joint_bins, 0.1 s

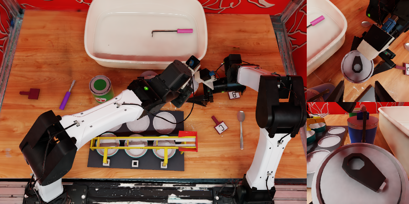R joints 2 128 76 -39 -72 -90, 372 -130 39, -3 95 -31, 100 3 -1, 76. L joints -51 111 85 -20 -6 -5, 340 -98 139, 51 -48 -71, -69 -73 -1, 43. Camera -12 18 860, 38 -3 -93, 1 -100 3

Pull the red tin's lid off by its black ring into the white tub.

128 128 128 128 128 128 101 128 128 128 128 128 128 123
